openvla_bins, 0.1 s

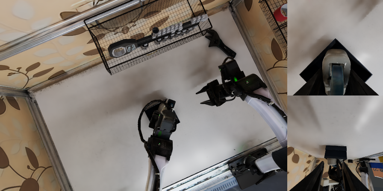R 256 9 864, -57 26 78, 40 92 -1, 41. L 90 90 884, 14 -37 92, 95 32 -2, 53. Camera 976, 0 -6 -100

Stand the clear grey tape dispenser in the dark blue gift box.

128 128 128 128 128 128 109 128 127 130 125 127 128 108
